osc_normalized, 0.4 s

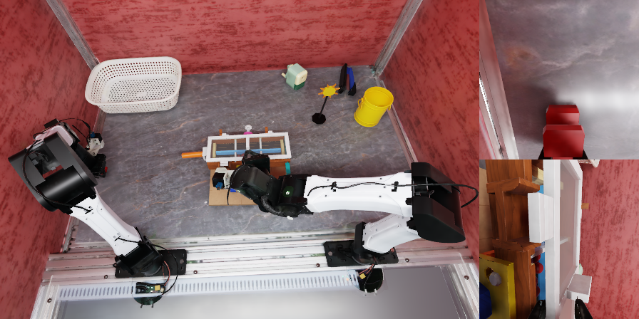R 242 5 173, 88 19 -43, 43 4 90, 20. L 294 509 17, 4 0 -100, -2 -100 0, 13. Camera -133 34 831, 49 0 -87, -5 -100 -2

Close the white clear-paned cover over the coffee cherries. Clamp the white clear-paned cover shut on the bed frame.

[-0.089, -0.018, 0.037, 0.000, 0.000, 0.000, 0.53, 0.001, 0.003, 0.110, 0.000, 0.000, 0.000, 1.00]
